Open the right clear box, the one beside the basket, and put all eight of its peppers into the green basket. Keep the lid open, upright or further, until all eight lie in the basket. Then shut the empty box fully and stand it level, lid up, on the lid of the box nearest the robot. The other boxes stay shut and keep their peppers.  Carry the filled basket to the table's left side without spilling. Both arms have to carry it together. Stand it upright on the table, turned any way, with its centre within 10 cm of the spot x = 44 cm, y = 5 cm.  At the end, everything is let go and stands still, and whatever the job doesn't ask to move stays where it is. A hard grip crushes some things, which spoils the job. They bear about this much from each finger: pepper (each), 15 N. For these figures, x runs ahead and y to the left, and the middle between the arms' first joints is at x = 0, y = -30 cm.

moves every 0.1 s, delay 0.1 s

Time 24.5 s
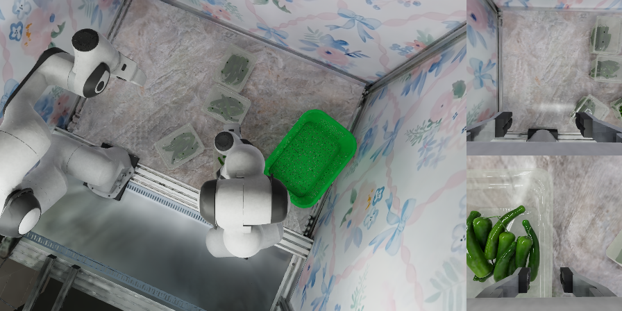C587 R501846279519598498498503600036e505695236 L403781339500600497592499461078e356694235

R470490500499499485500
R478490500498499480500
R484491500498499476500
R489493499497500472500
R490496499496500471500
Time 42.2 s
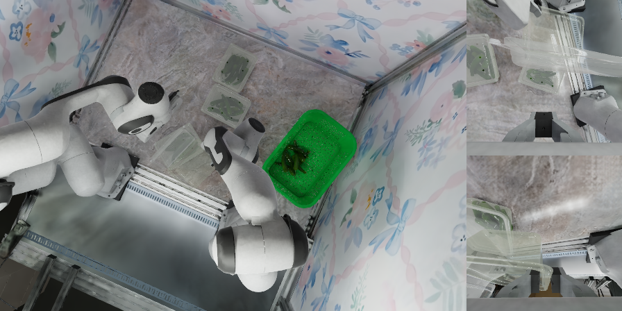C587 R480819258446571454572509431013e516688210 L435794299489598486438482424000e345692254

R497501501500508500490 L507503497
R498503501499508500490 L506503497
R499503499499506499490 L505503497
R500502498499504500490 L504503498
R500501498 L503503499
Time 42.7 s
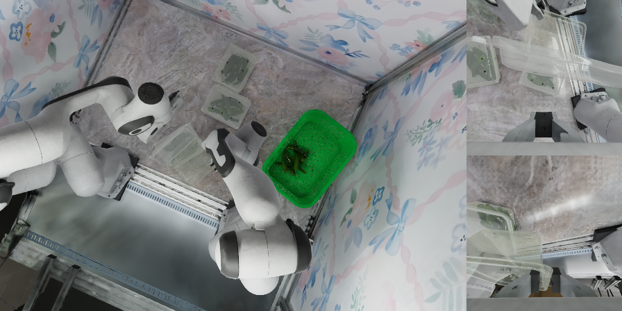C587 R480820259443570458567509426013e518688208 L436794298491598485439483423000e346691254

L502502500
hold
hold
hold
hold
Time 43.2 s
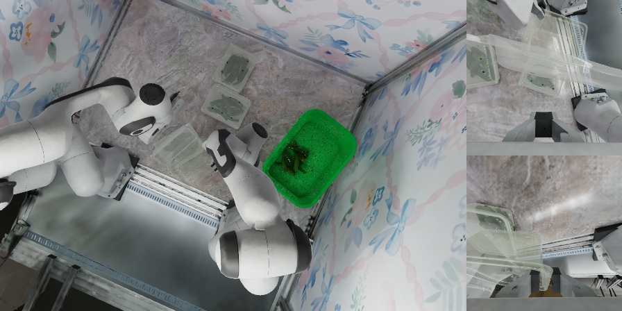C587 R480820258442570458566509425013e518688208 L436795298490598485439482423000e346691254

L500498501
L500498501
L500498501
L500498501
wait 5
R492503509
R484506518
R477509527
R474513533500497498490
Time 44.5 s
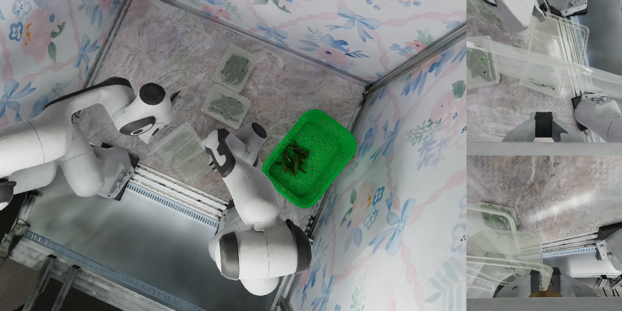C587 R476818261440569460563512424013e516688209 L437795298490598485439483423000e346691254

R475518535499496497490
R477521536498496497490
R478522536498496497490
R479520535498496497490
R480519532498496498490
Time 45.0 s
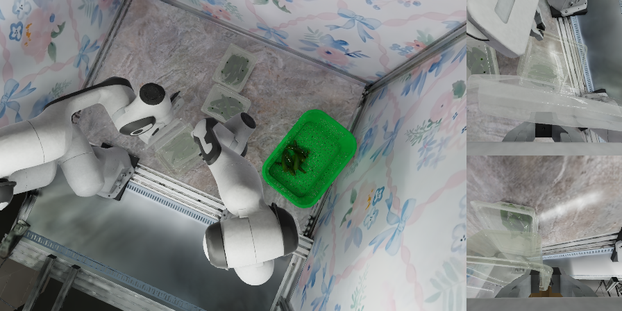C587 R467819271441571461564512424013e509689217 L437795298490598485439482423000e346691254

R481517529497496499490
R487519521497496499490
R492521514498497499490
R496520509498497499490
R498518506498497499490
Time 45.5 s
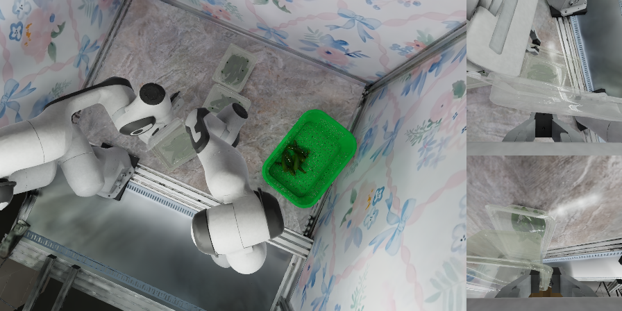C587 R462822277442571460564511424013e503691224 L436795298490598485439482423000e346691254

R499514506498497499490
R498512506499497500490
R498511506
R498511506499497500490
R499512505
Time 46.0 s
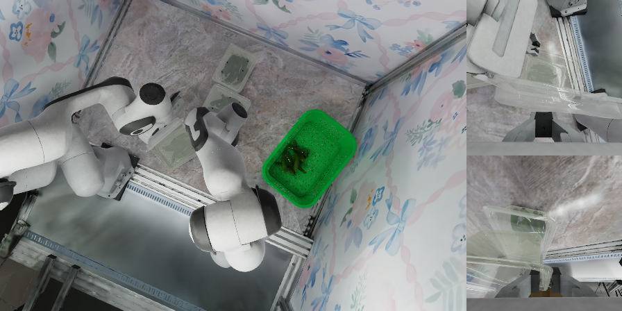C587 R462822277442571460565511425013e501692226 L436795298490598485439482423000e346691254

R500512503
R502510501
R503507499
R502502499
R502499499
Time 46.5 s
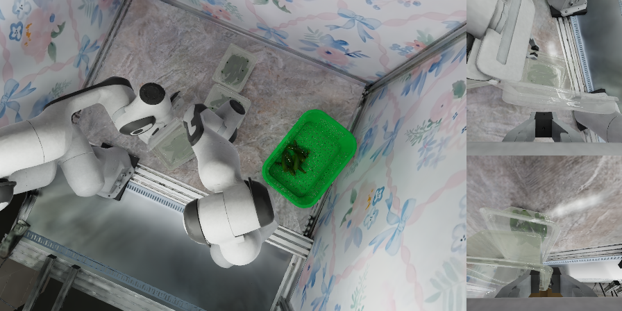C587 R461825279443570457567510426013e498693230 L436795298490598485439482423000e346691254

R502500498
R502500498
R502500498
R502500498
R501500498
R501500498
R501500497
R501500497
R501500497500501499519
R501499498500501499519
R501499498500501500519
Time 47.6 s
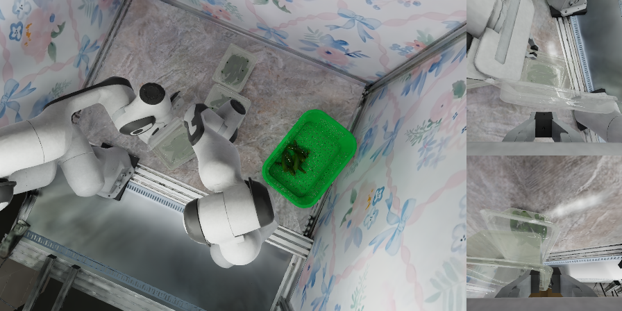C587 R462826279443571458566509426030e498693230 L436795298490598485439482423000e346691254

R499497499
R497495501
R497494503
R497494503
R502486506
R507478510
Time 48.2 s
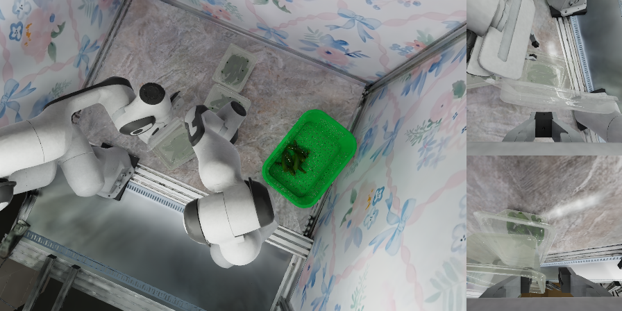C587 R462826278443571458566509426032e499693229 L436795298490598485439482423000e346691254

R514471512 L498503502
R520467513 L496505504
R536466508 L496505504
R550466504 L497505503
R558465489 L501507496
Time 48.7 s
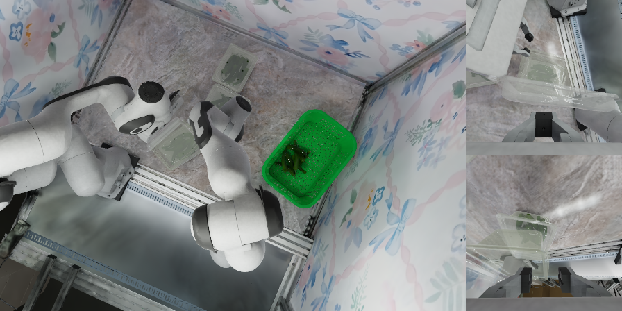C587 R469817282442571459565510425032e506691223 L436795299491598485439482423000e346691254

R560463475 L505508490
R559463465 L510511484
R557463459 L515514477
R562470469505491501515 L520518471
R568477481509484501515 L524522468
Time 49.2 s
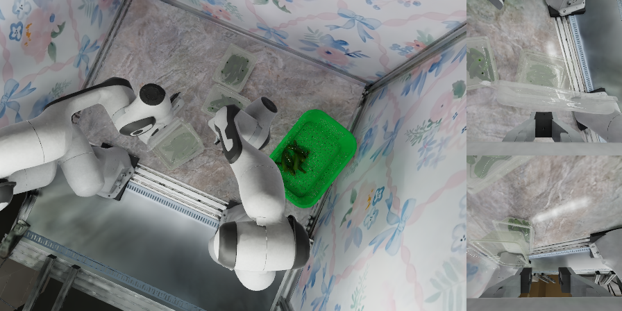C587 R490805275443570458567510426037e518689210 L437795296490598485437482424000e347691255

R575487498514476502509 L525528467
R581496511516471502500 L525533468
R586501520516467501500 L523538470500497502500
R590504526515465500500 L522541472500497502500
R592507528514464499500 L519543475500497502500
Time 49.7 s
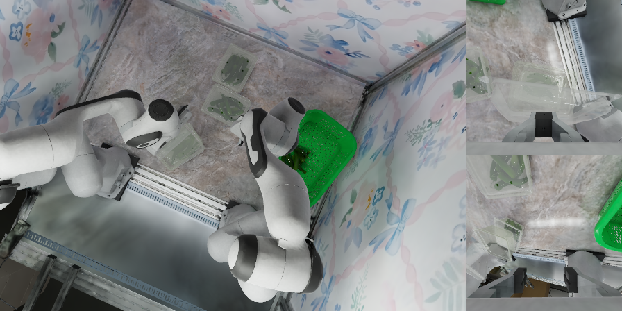C587 R519800279452579461585531458045e524689205 L444803286491599487437484424000e353689258

R594510529513464498500 L517543477499497502500
R595511528512464497500 L513541480499497502500
R596511527512464497500 L511538483499497502500
R597511528512464497500 L509533486500497501500
R597511528512464497500 L508530487500497501500
